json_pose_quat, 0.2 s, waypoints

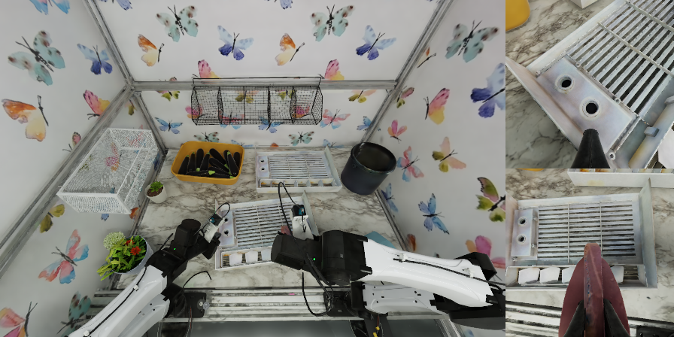R 140 -82 214, 54 10 -84, 11 -99 -4, 17. L 213 175 71, 56 -46 -69, -63 -77 0, 0. Camera -53 42 802, 63 0 -77, -1 -100 0
{"right": {"position": [0.140, -0.082, 0.214], "rotation": [0.037, -0.958, -0.047, -0.281], "gripper": 0.017}, "left": {"position": [0.213, 0.175, 0.071], "rotation": [0.133, 0.866, -0.309, 0.370], "gripper": 0.000}}

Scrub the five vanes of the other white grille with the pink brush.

{"right": {"position": [0.163, -0.119, 0.234], "rotation": [0.022, -0.959, -0.038, -0.280], "gripper": 0.000}, "left": {"position": [0.209, 0.179, 0.065], "rotation": [0.128, 0.873, -0.308, 0.356]}}
